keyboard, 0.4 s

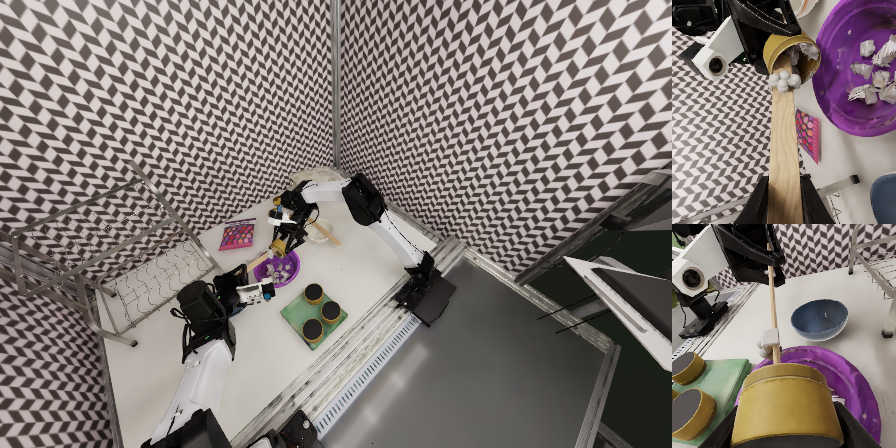R -191 644 431, -46 29 -84, -80 27 53, 62. L -273 591 313, 3 35 94, 1 94 -35, 19. Camera 765, 0 77 64, 100 0 0

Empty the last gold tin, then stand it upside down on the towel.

R> f1 x41 L> x19
